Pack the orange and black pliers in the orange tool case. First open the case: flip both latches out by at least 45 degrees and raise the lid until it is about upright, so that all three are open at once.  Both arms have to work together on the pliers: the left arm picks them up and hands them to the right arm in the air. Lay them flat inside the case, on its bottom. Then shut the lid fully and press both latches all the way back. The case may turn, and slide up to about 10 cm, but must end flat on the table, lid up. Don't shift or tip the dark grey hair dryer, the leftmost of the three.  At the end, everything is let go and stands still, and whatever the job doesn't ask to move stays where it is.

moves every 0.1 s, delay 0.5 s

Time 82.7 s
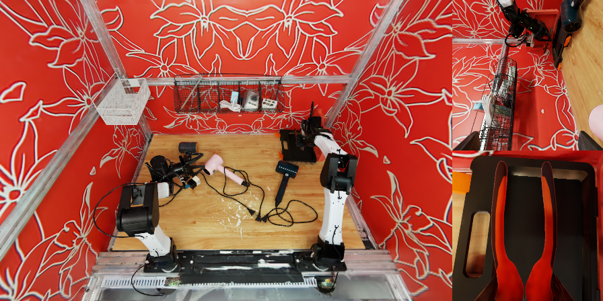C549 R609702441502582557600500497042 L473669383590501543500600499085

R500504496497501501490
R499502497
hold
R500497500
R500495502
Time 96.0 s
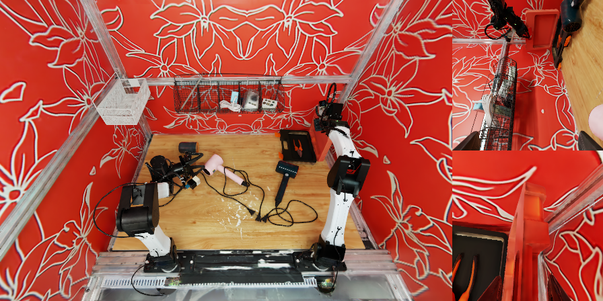C549 R631669450527556578594466492037 L473669383590501543500600499085

R500508500498500501494
R500508500499500501494
R500508500499500500494
R500507500499500500494
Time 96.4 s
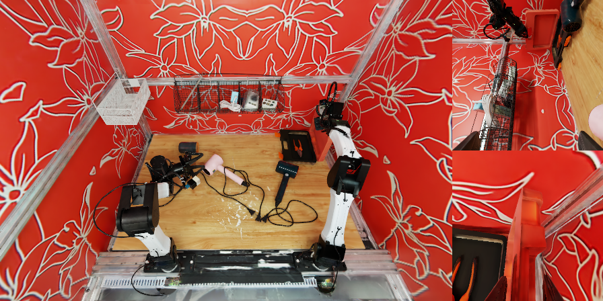C549 R631668450527556579594466492029 L473669383590501543500600499085

R501505501499500500494
R501501502500500500494
R500501502500500500495
R500501502500500500495
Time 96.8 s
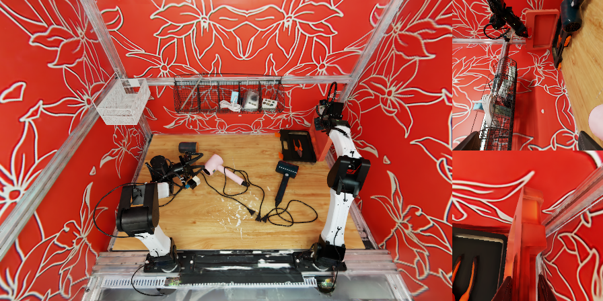C549 R631668450527556578594466492020 L473669383590501543500600499085

R500501502500500500495
R500500502500500500495
R499501501500500500507
hold
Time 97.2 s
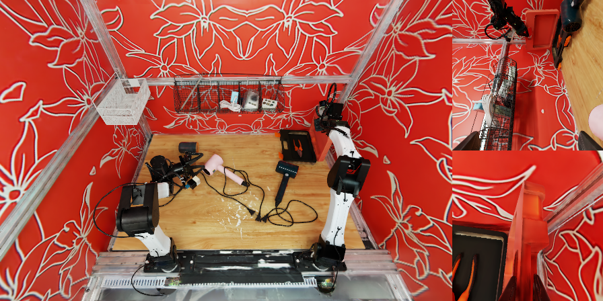C549 R631670450527557578594466493012 L473669383590501543500600499085

hold
hold
hold
hold
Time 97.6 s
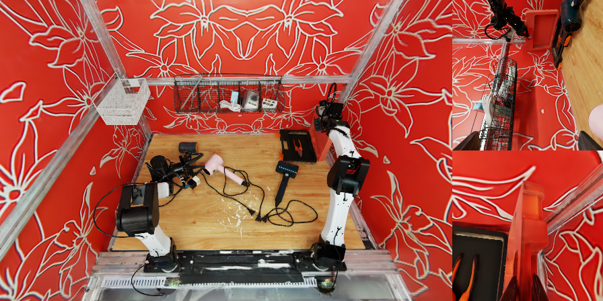C549 R631670450527557578594467492011 L473669383590501543500600499085

R488501501498501499500
R475502502496502497500
R466504503493503496500
R458507504491503496500
R457510503490504496500
R461512500490505496500
R467512497492506495500
R469512496494506495500
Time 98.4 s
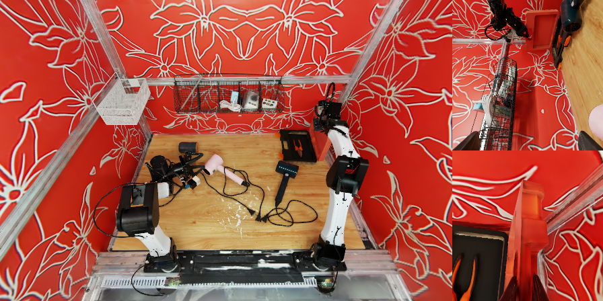C549 R629670451529558576593465492011 L473669383590501543500600499085

R471512495496504500500
R471512495498503506500
R473512495500503516500
R473513496501502524500
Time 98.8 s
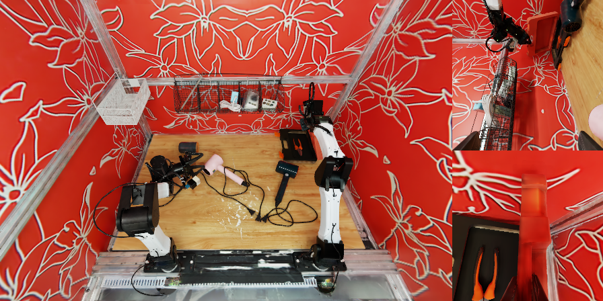C549 R616674453533563570591459494010 L473669383590501543500600499085

R471516496502502530500
R468520497502501534500
R467523497502501536500
R468524496502501537507
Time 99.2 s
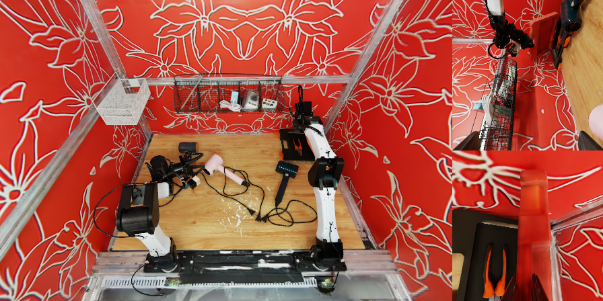C549 R609677454537564567589455494011 L473669383590501543500600499085

R467526497502501534500
R466533498501501534500
R468540502501503532507
R469547505501503532500
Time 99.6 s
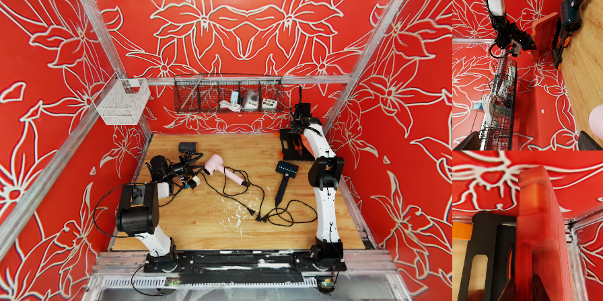C549 R604682454526568569595471493013 L473669383590501543500600499085

R474548506501503530500
R483542506502503525500
R491532506502504516500
R495519505503505509500
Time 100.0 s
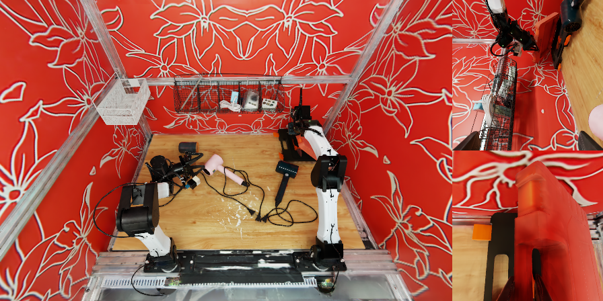C549 R597685452513570570599488494015 L473669383590501543500600499085

R499506507505505501500
R501502507505504496500
R502501507504504495500
R504501507504504494500
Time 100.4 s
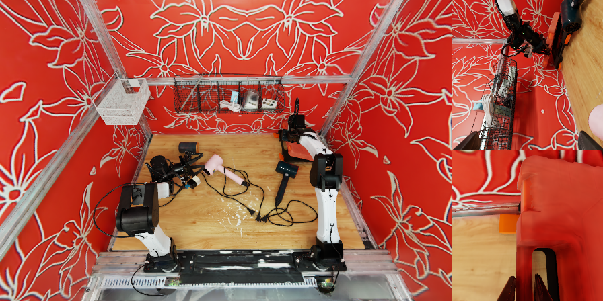C549 R588702452495574567599511495014 L473669383590501543500600499085

R504501507504504493500
R504500507504504493500
R504497507505503494500
R504497507505503494500
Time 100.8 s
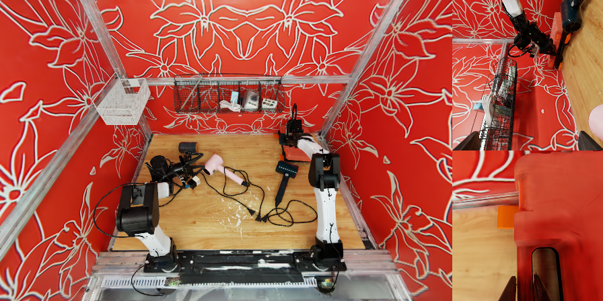C549 R587708452494574567599513494013 L473669383590501543500600499085

R504496507505503494500
R504497506505503494500
R504497506504503495500
R504497505504503496500
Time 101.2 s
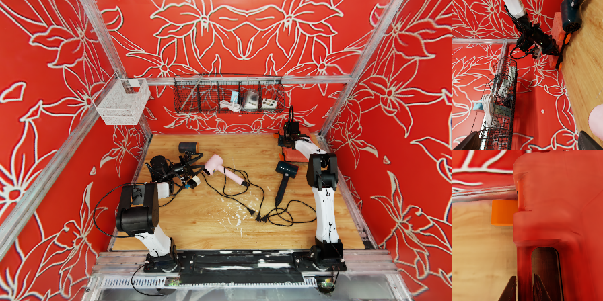C549 R587712452499575566600507493013 L473669383590501543500600499085

R504497505503503497500
R504497505503503498500
R504497504503503498500
R503497504503503498500
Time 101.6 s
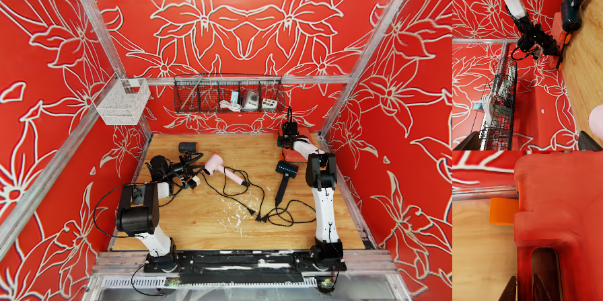C549 R587713452502574567600503493013 L473669383590501543500600499085

R503497504503502498500
R503497503503502499500
R503497502
R502497502
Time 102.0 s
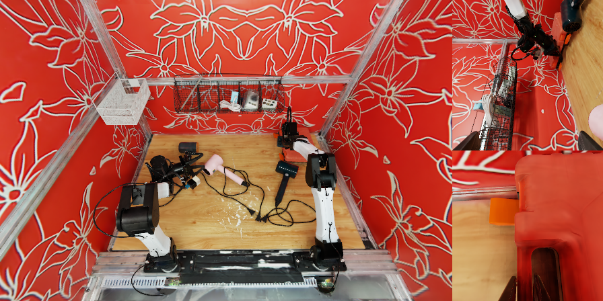C549 R587713452503574567600502493013 L473669383590501543500600499085

R501498501
R499498500
R500498500
R499498500
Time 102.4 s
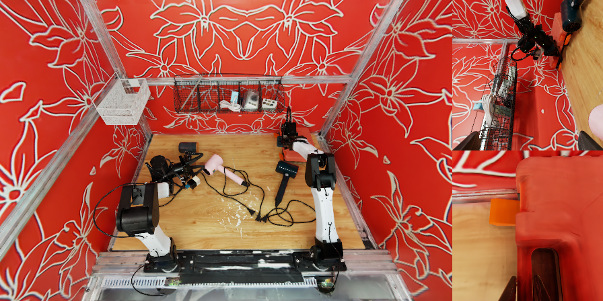C549 R587713453506573568600500492013 L473669383590501543500600499085

R499498500
R498498500
R498498500
R499498500
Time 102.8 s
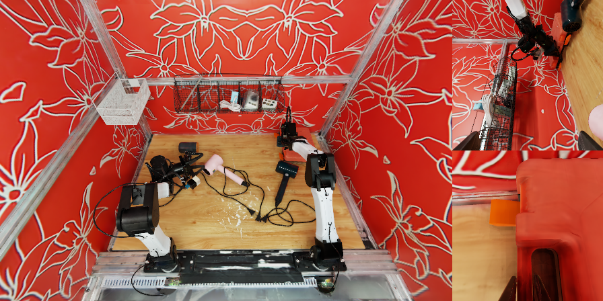C549 R587713453506572569600499491013 L473669383590501543500600499085

R499498500
R499498500
R505498495499496501500
R513498491499492501500
R520498486499488501500
R526499482499485500500
R530499482498485499500
R530499484498487498507
R528499486498489497500
R522499488498491497500
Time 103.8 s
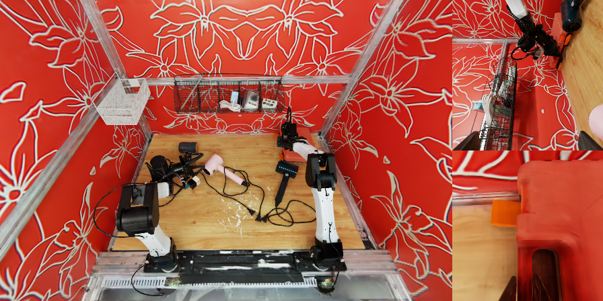C549 R587712453504571570600501494013 L473669383590501543500600499085

R519500488498492496500
R518500488498493496500
R519500487498493496500
R521500487497493496500
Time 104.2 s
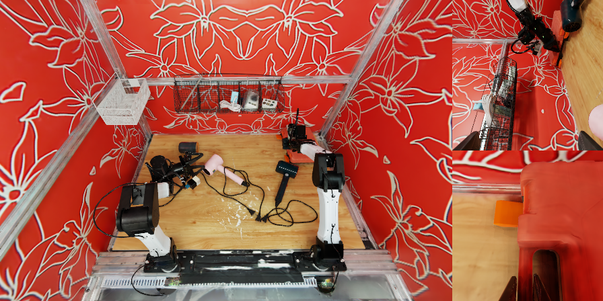C549 R592712449493571570600504506012 L473669383590501543500600499085

R522500486497493496500
R521500486497494497500
R518500487497495497500
R516500489497497497500
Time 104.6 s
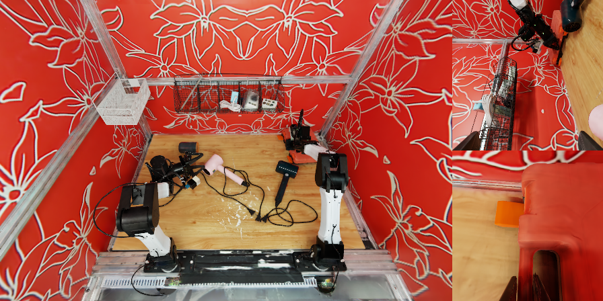C549 R595712448489570571599504512012 L473669383590501543500600499085

R514500490497498497500
R513500490497498496500
R514500490497498496500
R514500490497498496500
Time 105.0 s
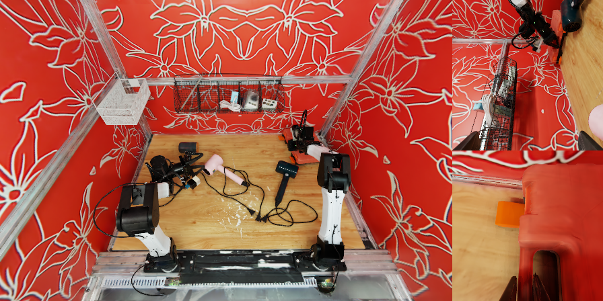C549 R597712447485570570599504517012 L473669383590501543500600499085

R512500491497499497500
R509500492497500498500
R505500494497500498500
R501500496
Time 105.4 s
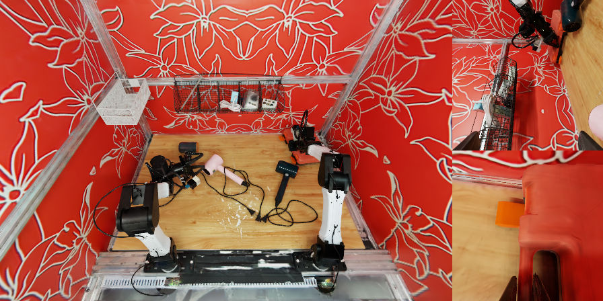C549 R597712447485570570598504518012 L473669383590501543500600499085

R500500498
hold
hold
hold
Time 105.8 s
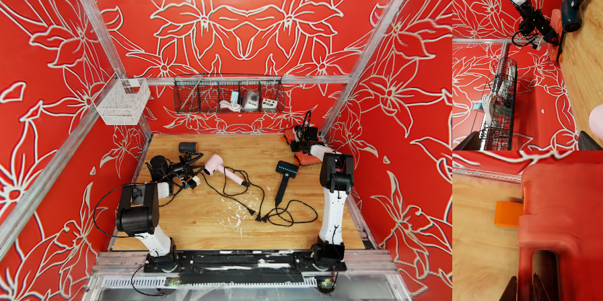C549 R600712445484570569598502520012 L473669383590501543500600499085

hold
hold
hold
R498500501
